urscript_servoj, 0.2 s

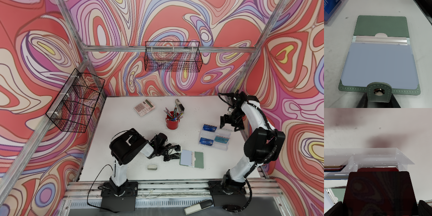R joints -10 101 91 -85 0 5, 299 -352 162, -7 2 -100, -27 -96 0, 84. L joints -45 111 35 32 43 33, 184 -41 13, -10 -85 -51, -99 11 2, 21. Camera -124 74 888, 63 -1 -77, -2 -100 1
servoj([-0.1731, 1.7557, 1.5967, -1.4772, 0.0009, 0.0933]) # right
rq_move(17) # right
servoj([-0.7850, 1.9300, 0.6070, 0.5595, 0.7461, 0.5676]) # left
rq_move(196) # left

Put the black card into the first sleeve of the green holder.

servoj([-0.1702, 1.7442, 1.6384, -1.5175, 0.0028, 0.0971]) # right
rq_move(32) # right
rq_move(216) # left
